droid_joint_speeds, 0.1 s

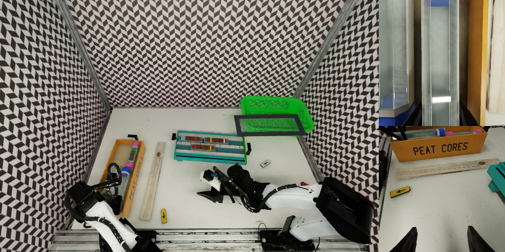R joints 52 81 25 27 -19 -12, 182 22 108, 24 85 -46, 96 -26 1, 56. L joints 52 42 27 -60 21 52, 130 375 78, 42 -3 -91, -6 -100 0, 37. Camera -129 80 883, 63 -1 -77, -1 -100 1

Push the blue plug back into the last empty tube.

[0.00, 0.00, 0.00, 0.00, 0.00, 0.00, 0.40, 0.01, 0.01, -0.08, 0.10, 0.00, 0.01, 0.73]
